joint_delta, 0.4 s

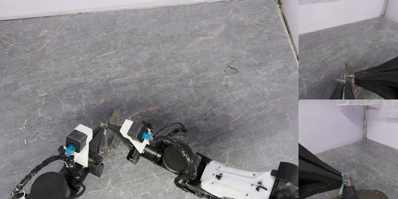R joints 56 102 34 66 -1 3, 256 82 170, 54 84 -2, 84 -54 -5, 2. L joints -43 47 17 14 -13 -4, 250 117 175, 83 -48 -29, -50 -87 -1, 3. Camera 127 3 741, 33 -3 -94, -11 -99 0

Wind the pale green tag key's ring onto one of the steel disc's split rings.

R500499502499483532498 L503508489542501507497
